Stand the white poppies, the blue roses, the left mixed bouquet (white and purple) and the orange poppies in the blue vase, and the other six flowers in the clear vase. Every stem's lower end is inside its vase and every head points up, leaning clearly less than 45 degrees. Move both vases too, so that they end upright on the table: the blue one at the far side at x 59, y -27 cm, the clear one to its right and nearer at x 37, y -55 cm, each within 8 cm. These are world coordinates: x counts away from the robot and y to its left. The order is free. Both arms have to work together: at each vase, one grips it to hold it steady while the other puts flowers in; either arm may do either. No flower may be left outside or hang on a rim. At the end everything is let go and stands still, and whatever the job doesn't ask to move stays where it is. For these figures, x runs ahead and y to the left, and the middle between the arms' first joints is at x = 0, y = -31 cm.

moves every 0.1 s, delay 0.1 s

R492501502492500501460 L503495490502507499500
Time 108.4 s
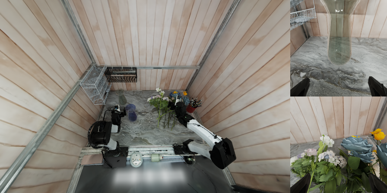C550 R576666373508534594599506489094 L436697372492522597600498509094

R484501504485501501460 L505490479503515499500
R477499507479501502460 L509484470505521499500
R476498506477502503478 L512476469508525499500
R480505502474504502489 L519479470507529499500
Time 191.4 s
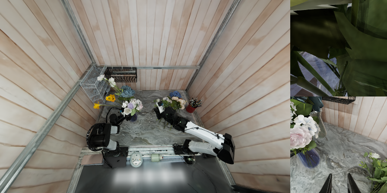C550 R529662351451541576584502554023 L472683357574501568568498427070

R569542510459526495500
R567548508458525495500
R566550505458525496500
R565547503459524497500
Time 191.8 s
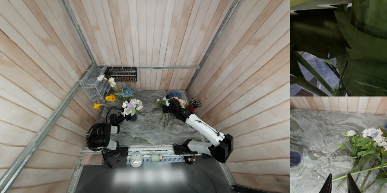C550 R550670361474568568596513524023 L472683357574501568568498427070

R563544501460524498500
R561542500461524499500
R560541499461525499500
R560540498461525499500
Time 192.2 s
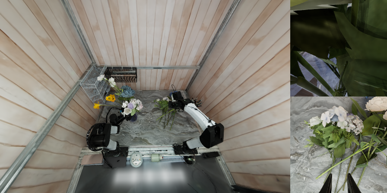C550 R570682370491589545599514492023 L472683357574501568568498427070

R560538496461525499500
R559537494461526499500
R539525485470518499500
R519513476479510500500
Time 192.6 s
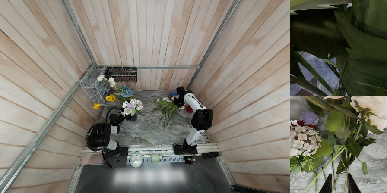C550 R590694380501599517593505463023 L472683357574501568568498427070

R505501469486504500500
R500496473490502500500
R500495478492502500500
R500495481493502500500
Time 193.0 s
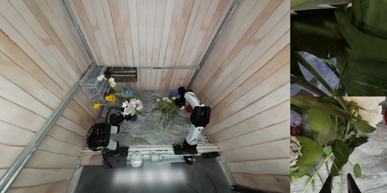C550 R593697377501600507591502458023 L472683357574501568568498427070

R500495484494501500500
R500495488496501500500
R500496491
R500496495
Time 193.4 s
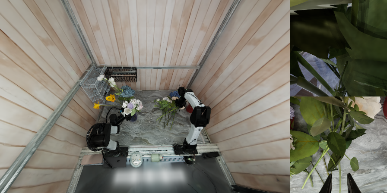C550 R593697374501600501590499456023 L472683357574501568568498427070

R500497498
hold
hold
hold
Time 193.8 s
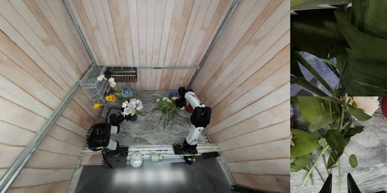C550 R593695373501600501590499456023 L472683357574501568568498427070

hold
L500489500
L500478500
L500467500
L500457502503500500490
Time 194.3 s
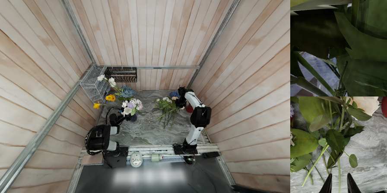C550 R593695373501600501590499456023 L472682356573504568568494427070

L500459506507500501490
L500461508510500501490
L500464508512500501490
L500464507514500501490
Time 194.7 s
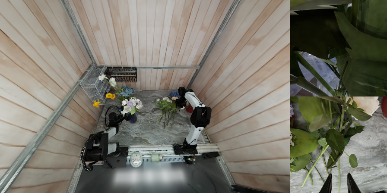C550 R593696373501600501590499456023 L472681355573509568568487428070

L501460507517501501490
L501460507517501501490
L501461506516501501490
L501467504515501501490
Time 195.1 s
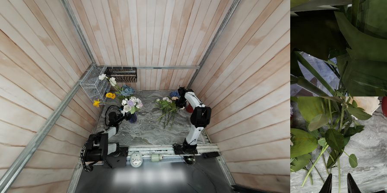C550 R593696372501600501590499456023 L472679356573508568569489428070

L501477502511501501490
L501489500507501501490
L501497499
hold
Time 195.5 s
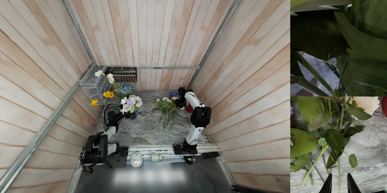C550 R593696372501600501590499456023 L472672358573501569569497427070

hold
L500502500
L500503500
L500503500
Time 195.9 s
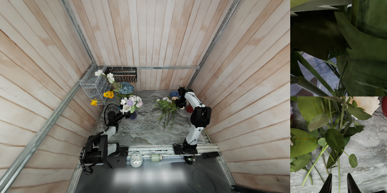C550 R593696372501600501590499456023 L472671357573500568568498427070

L500503500
L500503500
L511503509
L523502519498499500490
L528501523
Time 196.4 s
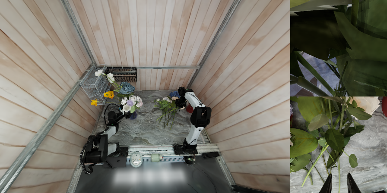C550 R593696372501600501590499456023 L473672358574501568568498426070

L529497528500497500490
L527494531501495500490
L523494531502493499490
L525493531502494499490
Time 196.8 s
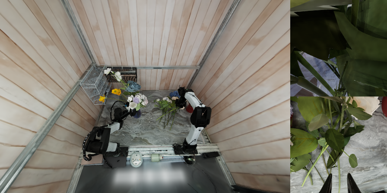C550 R593696372501600501590499456023 L485674365575504565566496425070

L526492531503494499490
L525490530503494499490
L526488530504495499490
L527488531504495499490
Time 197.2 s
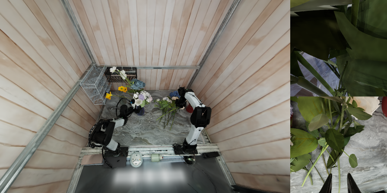C550 R593696372501600501590499456023 L494674373574505567567497426070

L525489529503495499490
L526491530502495499490
L527493531501495499490
L525494530501495499490
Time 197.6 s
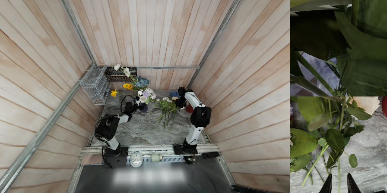C550 R593696372501600501590499456023 L504673381573503568568498427070

L523496533500494499490
L521496536500493499490
L518495535500492499490
L511494538501491499490
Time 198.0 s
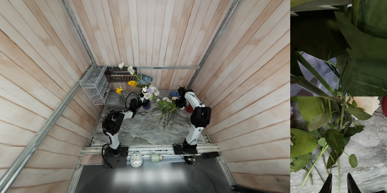C550 R593696372501600501590499456023 L512673391571503570570498429070

L506493541500490499490
L503493540501490499490
L502496542501489499490
L501498540501489499490
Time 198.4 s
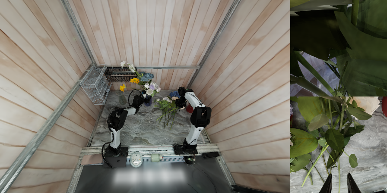C550 R593696372501600501590499456023 L515674403566503575575499434070

L501500538500489499490
L499498526500492499490
L497501515501494499490
L497503508501496499490
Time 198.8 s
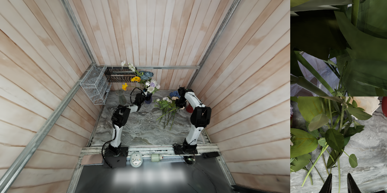C550 R593696372501600501590499456023 L516677413560505580580499440070

L499503506502497498490
L499502505503498498490
L499497504505498497490
L499494504505498497490
